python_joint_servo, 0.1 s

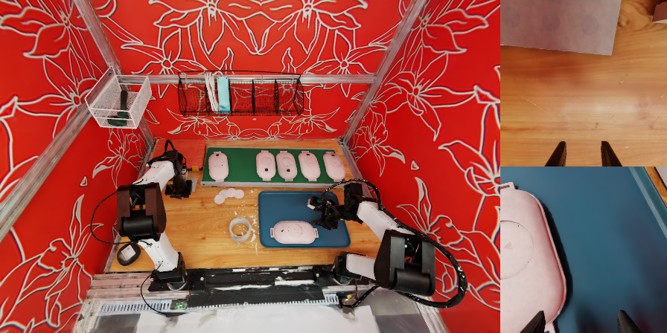R joints -11 70 33 -43 -35 -78, 218 -245 62, 27 54 -79, 93 -37 6, 58. L joints 4 100 70 -57 0 3, 320 325 66, 6 -1 -100, 2 -100 1, 30. Camera -150 61 856, 63 -4 -78, -3 -100 2
right.servo_j([-0.197, 1.221, 0.584, -0.747, -0.614, -1.356])
right.gripper.move(0.058)
left.servo_j([0.071, 1.742, 1.219, -0.992, 0.007, 0.054])
left.gripper.move(0.030)

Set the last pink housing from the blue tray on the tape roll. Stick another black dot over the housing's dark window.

right.servo_j([-0.274, 1.266, 0.640, -0.932, -0.647, -1.634])
left.servo_j([0.115, 1.868, 1.356, -0.942, 0.012, 0.116])
